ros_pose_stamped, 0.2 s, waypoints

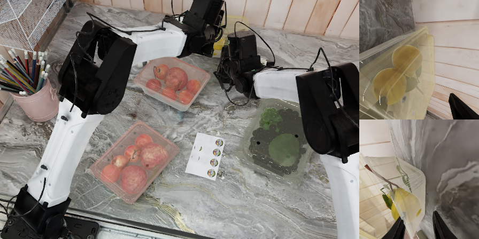R 560 -7 39, 79 28 -54, -56 -1 -83, 38. L 597 47 106, 82 -16 -55, 54 -11 84, 81. Camera -111 6 720, 53 10 -84, 19 -98 1
right_pose: {position: {x: 0.5601, y: -0.0070, z: 0.0387}, orientation: {x: -0.669, y: 0.567, z: -0.243, w: 0.414}}
right_gripper: {position: 0.0382}
left_pose: {position: {x: 0.5965, y: 0.0473, z: 0.1064}, orientation: {x: 0.681, y: 0.558, z: 0.305, w: 0.364}}
left_gripper: {position: 0.0811}

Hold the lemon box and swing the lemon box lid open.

right_pose: {position: {x: 0.5578, y: -0.0082, z: 0.0356}, orientation: {x: -0.672, y: 0.569, z: -0.237, w: 0.410}}
right_gripper: {position: 0.0381}
left_pose: {position: {x: 0.5965, y: 0.0474, z: 0.1065}, orientation: {x: 0.677, y: 0.564, z: 0.302, w: 0.365}}
left_gripper: {position: 0.0818}
